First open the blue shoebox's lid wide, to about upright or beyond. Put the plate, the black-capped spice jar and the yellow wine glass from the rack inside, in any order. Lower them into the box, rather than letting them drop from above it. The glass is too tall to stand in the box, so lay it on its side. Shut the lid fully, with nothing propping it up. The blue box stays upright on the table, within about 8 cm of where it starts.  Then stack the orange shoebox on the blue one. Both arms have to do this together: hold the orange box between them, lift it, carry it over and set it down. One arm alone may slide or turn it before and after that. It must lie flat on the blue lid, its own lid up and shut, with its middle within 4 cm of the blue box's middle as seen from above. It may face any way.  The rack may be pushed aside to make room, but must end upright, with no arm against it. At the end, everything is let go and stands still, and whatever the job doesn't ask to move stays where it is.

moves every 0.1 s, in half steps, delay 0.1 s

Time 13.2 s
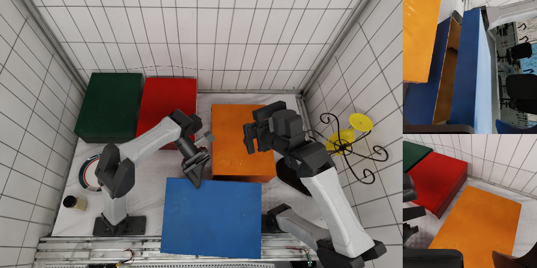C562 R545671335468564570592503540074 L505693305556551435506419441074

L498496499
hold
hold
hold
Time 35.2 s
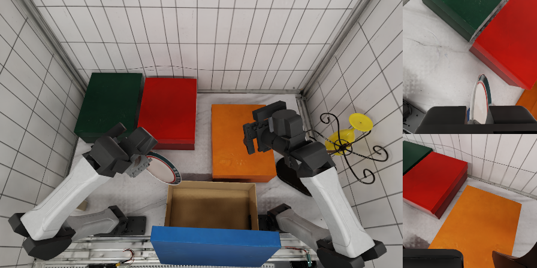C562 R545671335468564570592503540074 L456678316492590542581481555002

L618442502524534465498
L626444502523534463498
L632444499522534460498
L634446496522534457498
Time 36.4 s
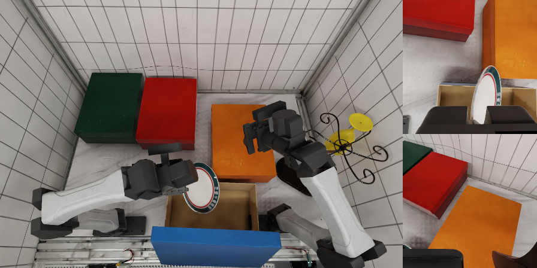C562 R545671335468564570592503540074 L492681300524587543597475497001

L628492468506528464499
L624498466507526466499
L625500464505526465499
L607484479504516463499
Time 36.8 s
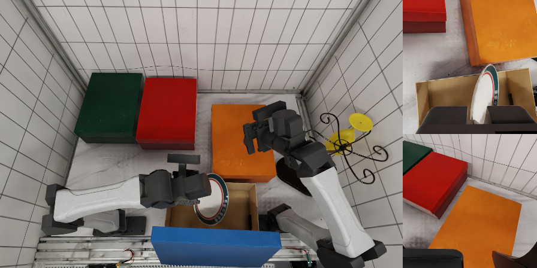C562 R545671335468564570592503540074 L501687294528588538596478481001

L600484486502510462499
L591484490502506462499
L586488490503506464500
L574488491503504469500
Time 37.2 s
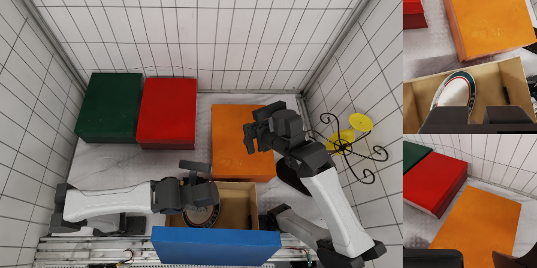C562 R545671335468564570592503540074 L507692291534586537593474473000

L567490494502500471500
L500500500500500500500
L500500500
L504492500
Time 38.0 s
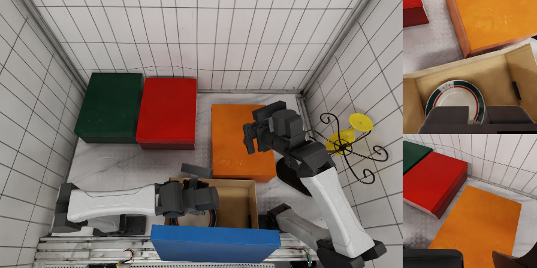C562 R545671335468564570592503540074 L504696290529589536594482470000

L538480502500496481500
R490514482495500504479 L517480515497488482540
R482528465490502505479 L492482528495480485540
R473544448485502509492 L463484534493474489540
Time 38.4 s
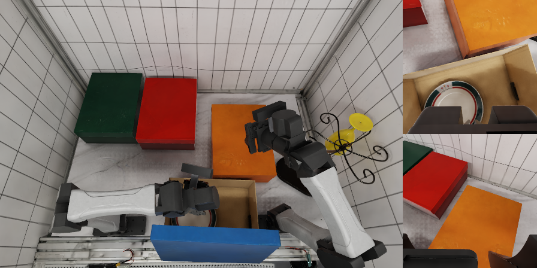C562 R544672333467565568591505540044 L504695291530588536594480472029

R473548441481504512510 L440484540491468492540
R478552440481508512500 L429484536490468494527
R478550440481510512500 L425488531490468496516
R478552440478510512500 L422494527488468500500
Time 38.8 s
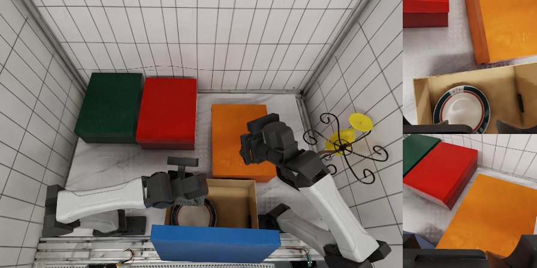C562 R538680322461569561590514541053 L492694299524589538597478491075

R480552441478512512500 L419498525488468500500
R482554442478512512500 L419498525488468500500
R481554439478512512500 L416498521488468500500
R480552441478512512500 L418496518490468501500
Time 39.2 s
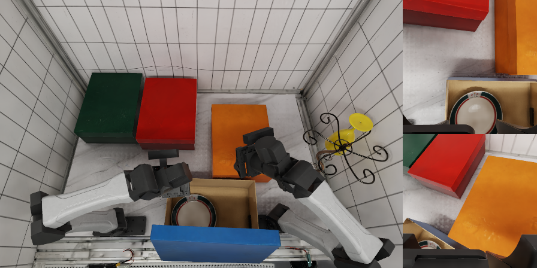C562 R534688312458573554590524538053 L478695304515591538598481508074

R481550444479512511500 L420498516490468501500
R481550444479512511500 L417500512490466501500
R482552445479514511500 L415502511490466501500
R481550446480514513500 L416502507490464501500
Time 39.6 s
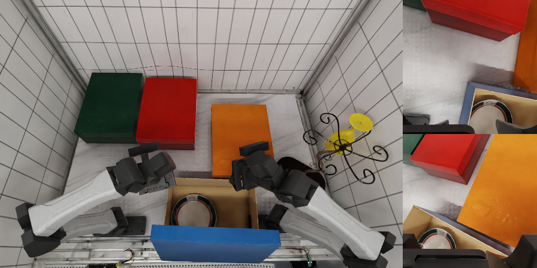C562 R531695303456576547589531534053 L465695308506593536595484525074

R479550450482514515500 L417502505492466502500
R477548453482514515500 L419504502492466502500
R474548454483514516500 L417504501493466503500
R474548458483514516500 L418504496493466503500
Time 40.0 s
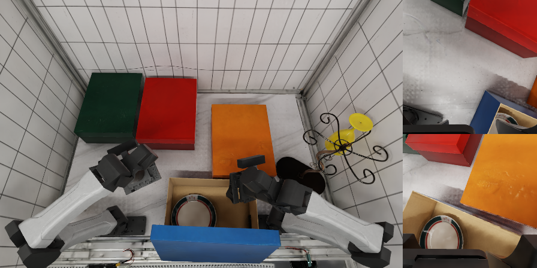C562 R528705291453579539588538528053 L449696309495594533587488548074

R474550458486512515500 L417504494493466503500
R474552463487514513500 L417504489493464503500
R474552463489512514500 L419504487495464504500
R473552472492514514500 L421504484495464504500
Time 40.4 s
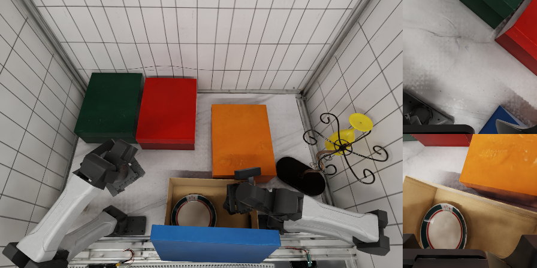C562 R526715283452581533587542525053 L434697308485595527573492568074

R470552477494512513500 L422504482497464505500
R464544482498512511500 L421504480496464507500
R459538486501510510500 L422506478498464508500
R464518497503510511500 L422506473496462510500
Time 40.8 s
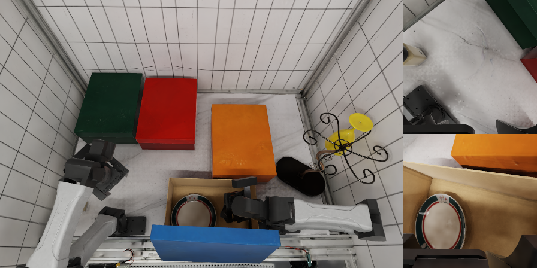C562 R523723278451581532587544523053 L420698305476595519554497584074

R474506505503510511500 L422506473498462511500
R482496510503510511500 L420506470497462512500
R486494508502506508500 L421506468499462513500
R492498505501504506500 L422510466501462517500
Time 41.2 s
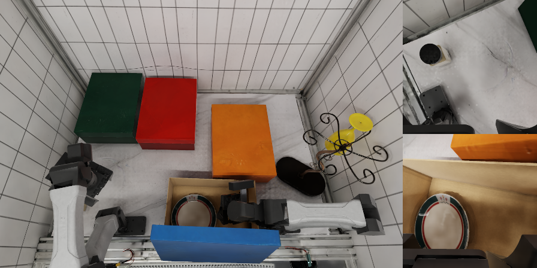C562 R521724279450580534586546520053 L408700298469595508530502595074

R495500504 L424512467503466518500
R498500503 L445506483505478515500
L450510486505484515500
L455514489507488516500
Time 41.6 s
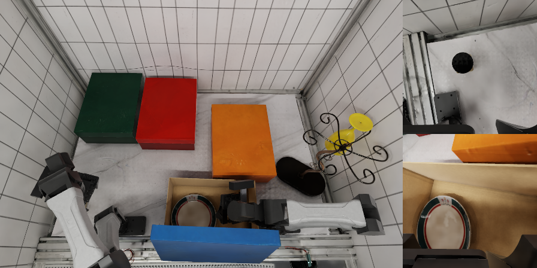C562 R521724279449579535586547519053 L401702292464593502516504599074

L455520486508486514500
L465512492508490514500
L469510504507498511500
L474512512508502510500
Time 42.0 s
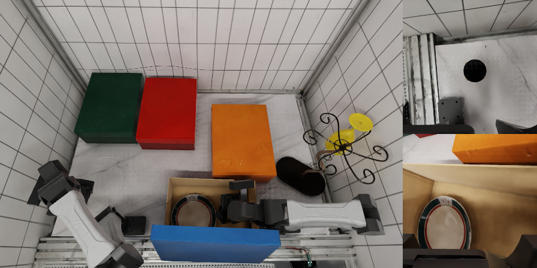C562 R521724280449579535586547519053 L396706288461592499509505599074

L475514513506500509500
L477512514509500508500
L479510515509500508500
L479510515510500506500
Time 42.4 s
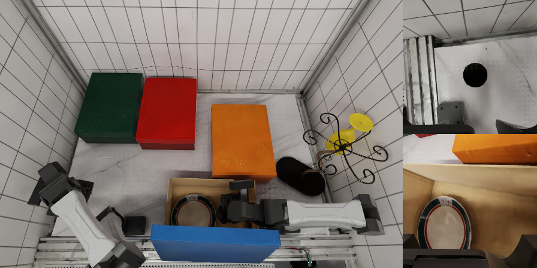C562 R521724280449579535586547519053 L395708288461592499509505599074

L481512516509502505500
L482508515509502505500
L484502514509502505500
L487498513509500505500
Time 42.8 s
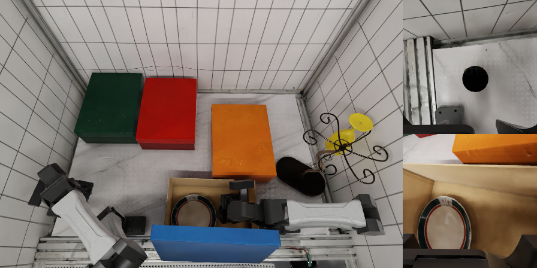C562 R521724280449579535586547519053 L394710289460592499509505599074

L490496513509500505500
L491498511509500505500
L493498512507500504500
L494498510507500504500
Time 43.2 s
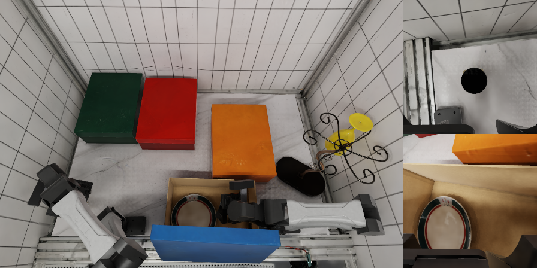C562 R521724280449579535586547519053 L393710289460591501510503599074

L496496507
L497498505
hold
hold
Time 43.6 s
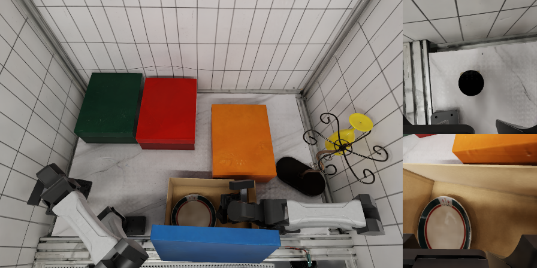C562 R521724280449579535586547519053 L392709291458591503510501600074

hold
hold
R488514504
R475524510
R466532514
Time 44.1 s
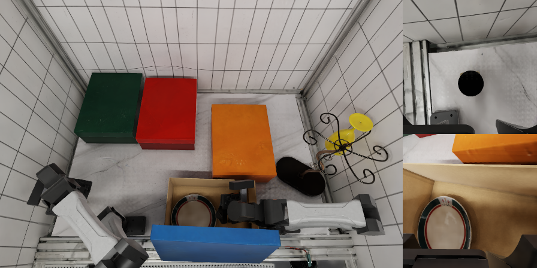C562 R520725280449579535586547519053 L392710291458591503510501600074

R461528514
R464512509500498507500
R464502509501498510500
R469502509501498510500
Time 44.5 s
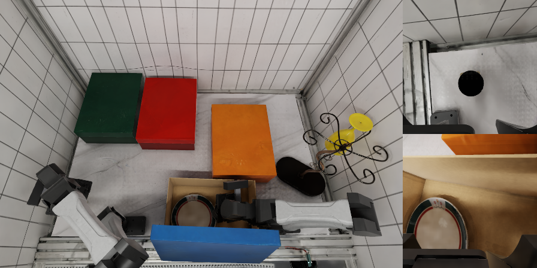C562 R517730281452580536587545519053 L392710290458591503510501600074

R475508510499498506500
R481506507
R481506505
R481506505
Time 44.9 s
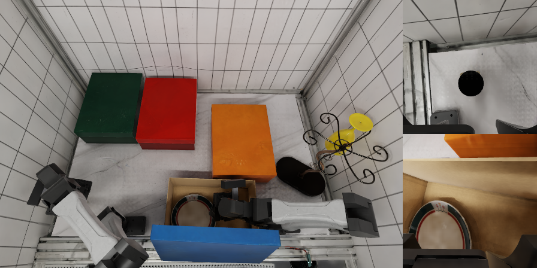C562 R515732283451579535587546519053 L392710290458591503510501600074

R481512507
R484512507
R485506505
R487500502
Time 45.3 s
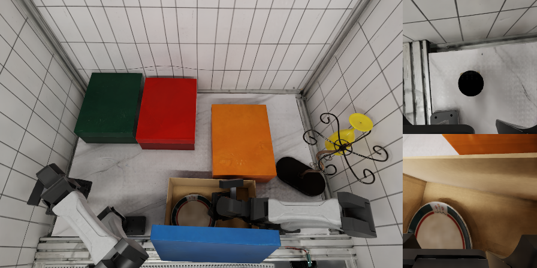C562 R514734283451580535587545519053 L392710290458591503510501600074

R487498502
R491498504
R493500503
R494500501
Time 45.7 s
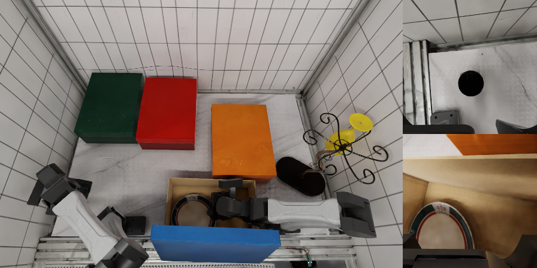C562 R513733283450579535586547519053 L392710290458591503510501600074

R496500500
hold
hold
R499500502500500500460
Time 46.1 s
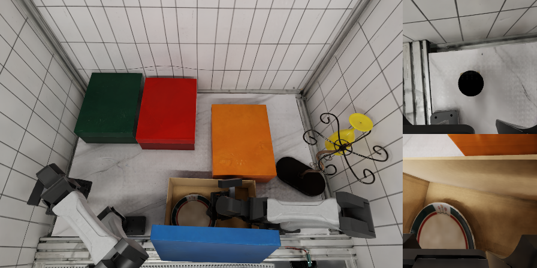C562 R512733283449579534586547520046 L392710290458591503510501600074

R500500500500500500460
R500500500500500500461
R500500500500500500483
R500500500500502500495
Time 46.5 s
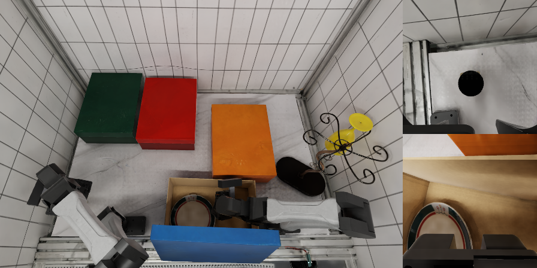C562 R512733283449579534586547520007 L392710290458591503510501600074

R500500500500502500495
R500500500500502500495
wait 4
R501480503
R501462503
R496444502
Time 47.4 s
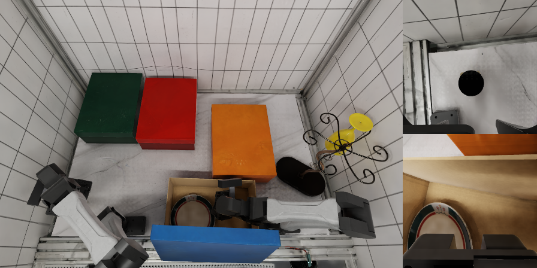C562 R512733283449579534586547519007 L392710290458591503510501600074

R491434499
R485434498
R482438496
R480440497
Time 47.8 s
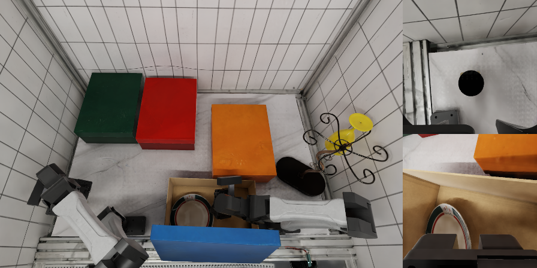C562 R509722283449579534586547519003 L392710290458591503510501600074

R480440497
R476440497
R472438497
R477436502
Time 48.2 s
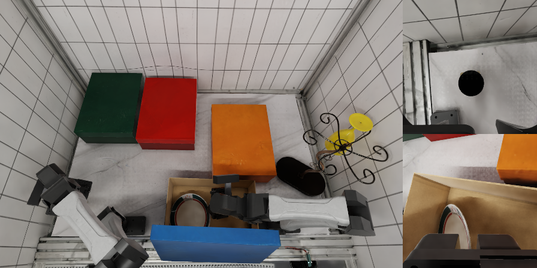C562 R506715282450580534587546519002 L392710290458591503510501600074

R484432507
R498426515
R507422519503500507499
R511416521503498507499
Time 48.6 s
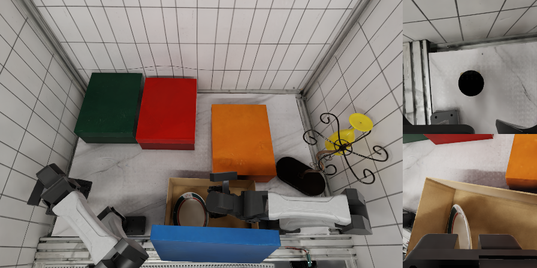C562 R506709284453581535589543518003 L392710290458591503510501600074

R509410515502496508498
R501402506501494510498
R496404500500494512498
R493424496500494512497
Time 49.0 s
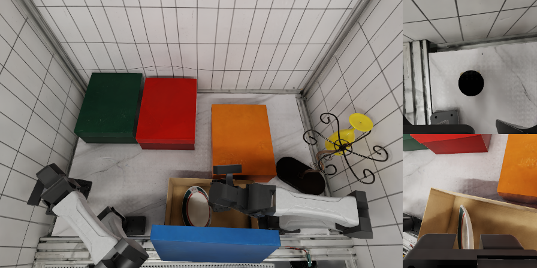C562 R508699286454581536589542518004 L392710290458591503510501600074

R493448496500496512497
R493466496499496509497
R492470498499496509497
R488466497500496512497
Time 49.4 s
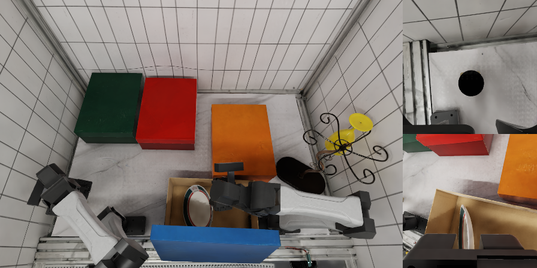C562 R509698286455582536589541518004 L392710290458591503510501600074

R485464498501496514497
R484466499501496514497
R487472499502498513497
R488480500501498510497
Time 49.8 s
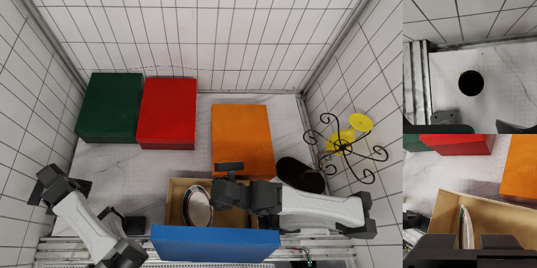C562 R508695286452580535588544519004 L392710290458591503510501600074

R490488501500500507497
R490492501
R494494501
R494496501
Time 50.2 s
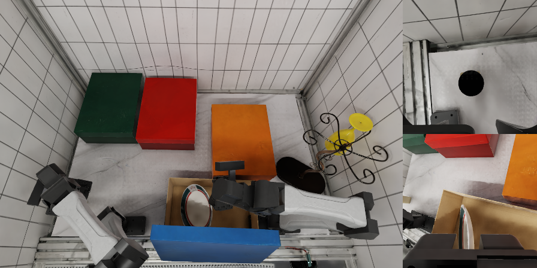C562 R507694286450579535587546520004 L392710290458591503510501600074

hold
hold
hold
hold
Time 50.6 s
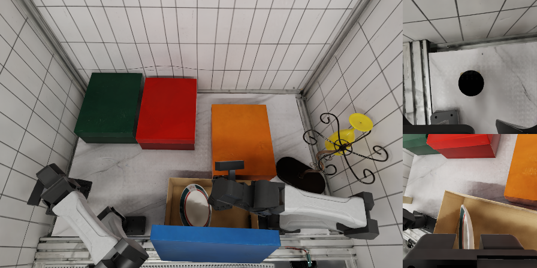C562 R507693286450579535586546520004 L392710290458591503510501600074

hold
R493514496
R485526493
R479540489
R477556488
R478570486500502493497
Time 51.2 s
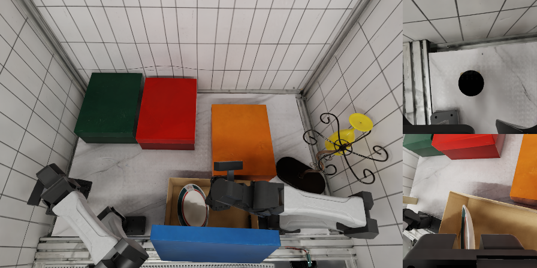C562 R503695284446577534584550520004 L392710290458591503510501600074

R480572490501502491497
R497566498501504494497
R510560506503504495497
R526560511503504495497
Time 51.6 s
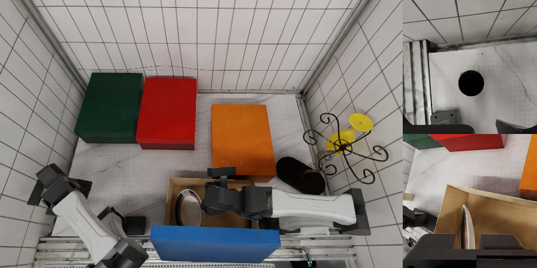C562 R502703283448578533585548520004 L392710290458591503510501600074

R535556512503504495497
R539552512
R540554511
R543560510502500492497
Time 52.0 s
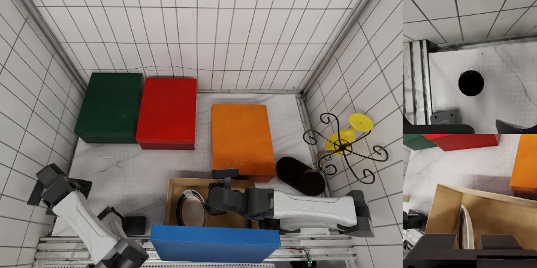C562 R505706284446577535584550519004 L392710290458591503510501600074

R544566508501498491497
R543568506502498489498
R543570506500496488498
R540570504500496488498
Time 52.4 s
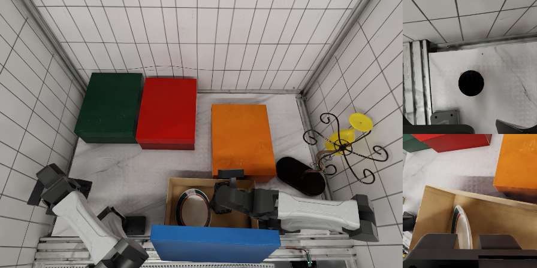C562 R510713286446577536584551518002 L392710290458591503510501600074

R540572504500496488499
R539574501500496488499
R540574499500496488499
R534562498500496488500
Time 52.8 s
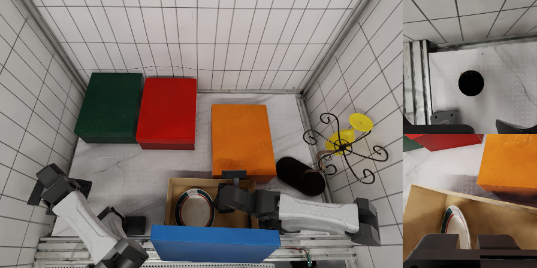C562 R513719288446576537584551518001 L392710290458591503510501600074

R534560495500496488500
R533560497498496487500
R537566497499496486500
R538562495499496483500
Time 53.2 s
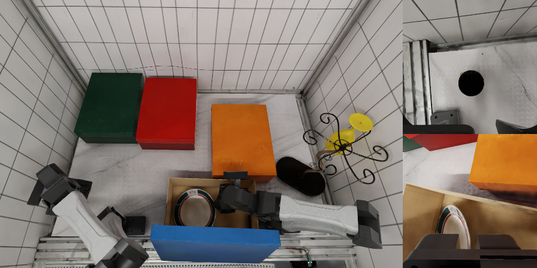C562 R513722288444575536583553518002 L392710290458591503510501600074

R536560494499496483499
R535558493499496483499
R536562494499498483499
R540564492497498482499
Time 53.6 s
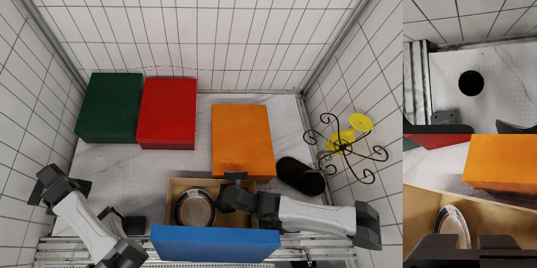C562 R513724288443574536582554519002 L392710290458591503510501600074

R540566492497498482499
R540560492498496480499
R537554493498496480499
R537550493498496480499
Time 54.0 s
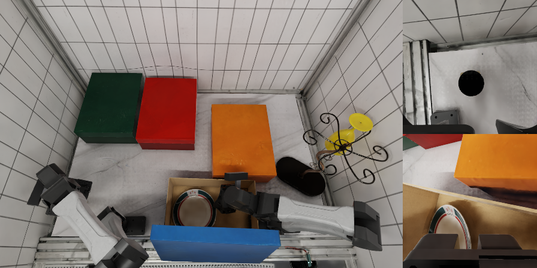C562 R514726289443574536582554519002 L392710290458591503510501600074

R537550493498498480499
R539550491498498480499
R539552491496498479499
R537546490496498479499
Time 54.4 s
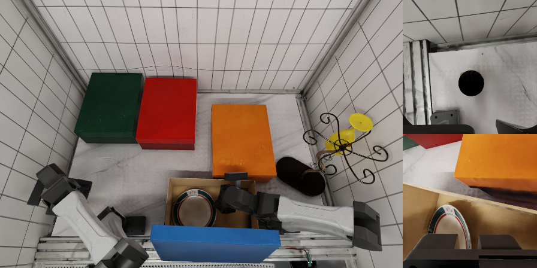C562 R515728288444575536583553519003 L392710290458591503510501600074

R531536491497498482498
R525524494498498487498
R521518496499498490498
R518514497499498490498
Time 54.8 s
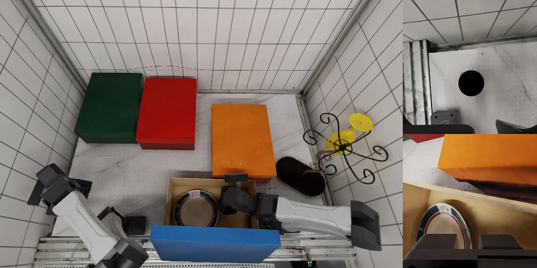C562 R517731288447578535585549519004 L392710290458591503510501600074

R511508497500500493497
R506502499
hold
hold
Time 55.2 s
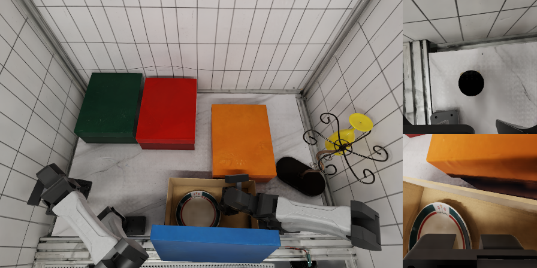C562 R519732287450579535586547519004 L392710290458591503510501600074

R498498503
R496496502
R496496502
R496496502
R498496503
R496496502
R496496502
R496496502501502503539
R496496502501502503539
R496496502501500503532
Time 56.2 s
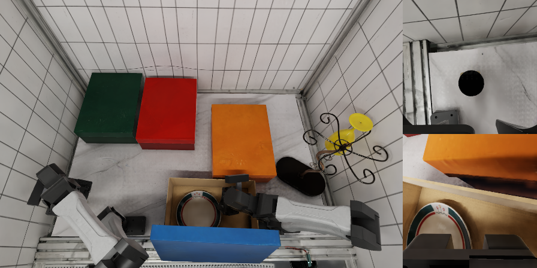C562 R519733288451580536587545519032 L392710290458591503510501600074

R493494500500500504511
R491494499
R492494498
R491494499
